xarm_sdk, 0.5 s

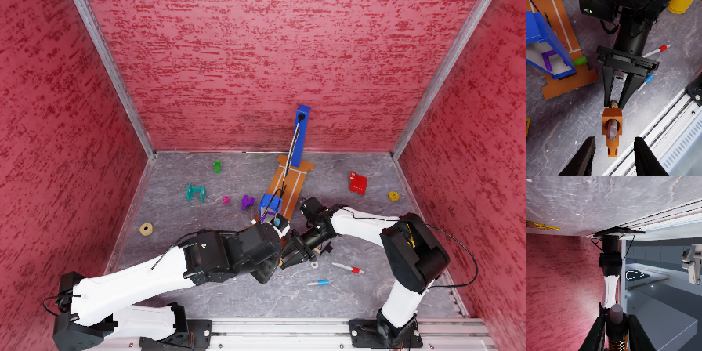R 168 -4 132, -51 81 -28, -84 -54 -1, 19. L 137 36 248, 39 -46 -80, -69 -72 8, 35. Camera -127 61 893, 64 -1 -77, 0 -100 1
right.set_servo_cartesian([168.2, -3.9, 132.2, -178.7, 73.6, -56.2])
right.set_gripper_position(182)
left.set_servo_cartesian([137.4, 35.6, 247.6, 174.4, -36.7, -40.7])
left.set_gripper_position(333)

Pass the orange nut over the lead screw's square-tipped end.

right.set_gripper_position(0)
left.set_servo_cartesian([135.6, 41.5, 251.4, 174.7, -36.8, -39.6])
left.set_gripper_position(339)
